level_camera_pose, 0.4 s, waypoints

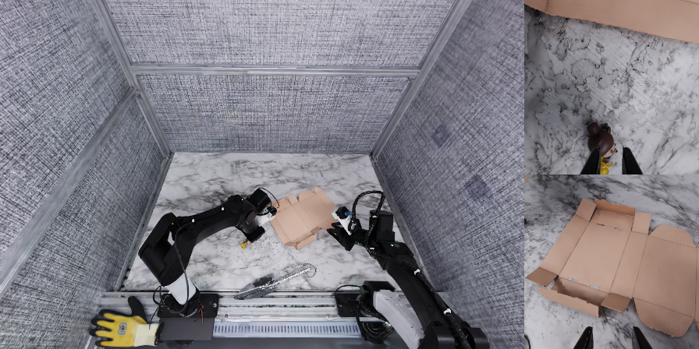R 269 759 365, -60 58 56, 68 0 73, 29. L -26 813 364, 15 98 9, 60 -2 -80, 18. Camera 881, 1 77 64, 100 -1 0
R567690341440558556568500573029 L494703341515598509560498420018

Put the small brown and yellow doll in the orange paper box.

R567690341440558556568500573028 L489705341514598516574500433048
